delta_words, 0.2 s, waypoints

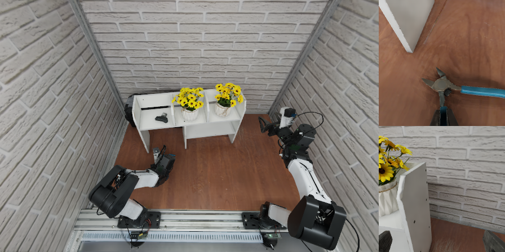R 390 547 520, -30 1 95, 95 1 30, 94. L -183 848 434, -29 62 73, 93 1 36, 8. Camera 885, 0 76 64, 100 0 0

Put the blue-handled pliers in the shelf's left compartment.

R right 0 tipaway 0 open 1 L right 2 up 44 near 4 tipaway 0 close 8
